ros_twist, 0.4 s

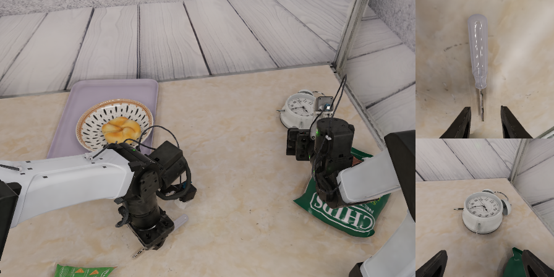R 391 -341 101, 90 -25 -36, -24 -97 8, 88. L 208 65 41, -2 -2 -100, -85 -53 2, 34. Camera -123 0 718, 65 -10 -75, -16 -99 0

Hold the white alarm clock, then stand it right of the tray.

right_twist: {linear: {x: 0.000, y: 0.000, z: 0.000}, angular: {x: 0.00, y: 0.00, z: 0.00}}
right_gripper: {position: 0.088}
left_twist: {linear: {x: 0.001, y: -0.001, z: -0.030}, angular: {x: 0.00, y: 0.00, z: 0.00}}
left_gripper: {position: 0.033}
